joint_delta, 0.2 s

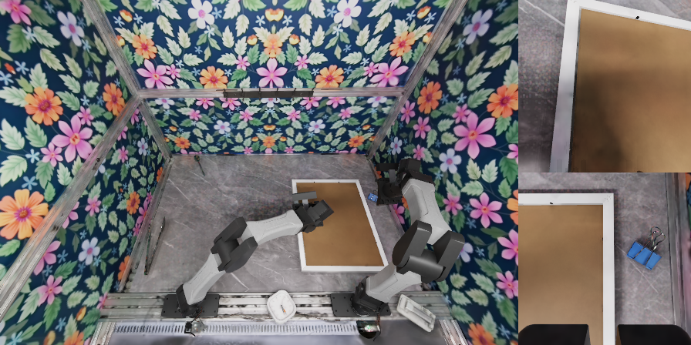R joints -24 97 82 -52 -9 -20, 337 -438 137, 43 -1 -90, -2 -100 0, 0. L joints -62 131 107 -32 -29 -58, 305 -161 52, 65 -20 -73, -1 -97 25, 58. Camera -103 47 903, 63 1 -78, 0 -100 -1

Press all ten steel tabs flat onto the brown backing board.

L504457482475479514499
